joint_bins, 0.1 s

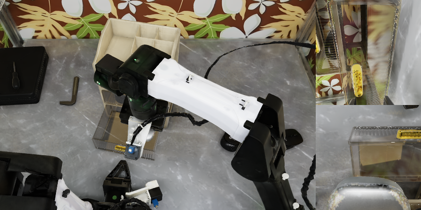R joints 58 121 123 -88 9 -109, 240 33 172, 15 -3 -99, 24 97 1, 55. L joints -88 97 14 32 -78 40, 171 100 56, 98 -9 -18, -18 4 -98, 25. Camera -125 4 779, 57 0 -82, 0 -100 0

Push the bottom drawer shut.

126 120 125 128 128 126 133 135 138 126 160 130 147 70
